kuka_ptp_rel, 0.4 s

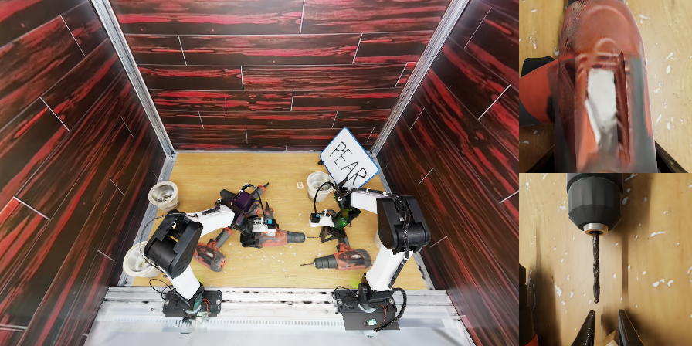R joints 4 105 56 -55 -31 -84, 231 -196 18, -27 50 -82, 95 0 -31, 22. L joints -33 96 51 -30 28 55, 225 68 35, -7 -51 -86, -100 4 6, 69. Camera -134 62 897, 63 0 -78, 0 -100 -1

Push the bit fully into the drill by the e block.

R: PTP_REL {A1 0.05, A2 -0.03, A3 0.14, A4 -0.05, A5 0.16, A6 0.22}
R: GRIP(21.8)
L: GRIP(27.9)
